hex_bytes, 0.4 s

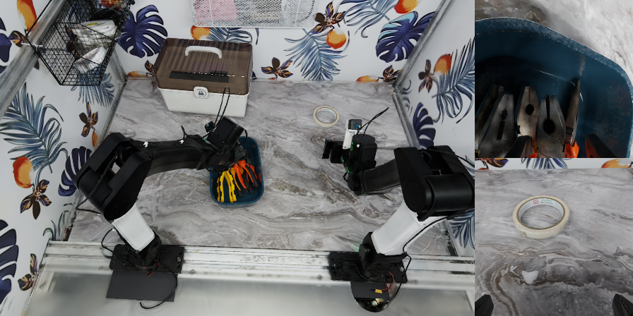R 341 777 560, 4 46 89, 100 1 -6, 94. L -18 770 503, 27 82 50, 82 -47 32, 41. Camera 834, -1 84 54, 100 1 0

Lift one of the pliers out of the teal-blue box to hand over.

8008008008008008000007C87C386D8577DD815928
